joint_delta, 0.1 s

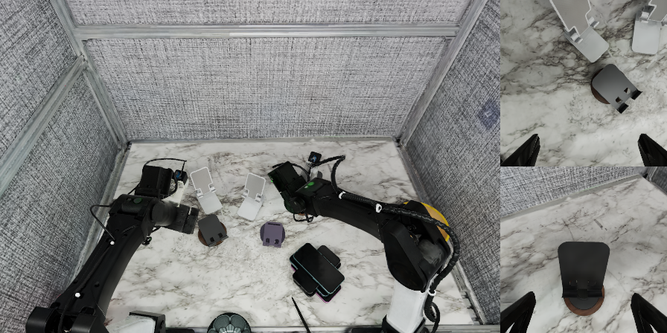R joints 40 106 77 -30 45 52, 412 -121 151, 73 -33 -60, -43 -90 -3, 92. L joints -8 69 58 -51 3 8, 287 255 178, 46 -12 -88, -29 -96 -2, 91. Camera -140 57 896, 64 0 -77, -1 -100 -1

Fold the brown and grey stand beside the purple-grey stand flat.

R500501500501505500501 L522471499516502477501
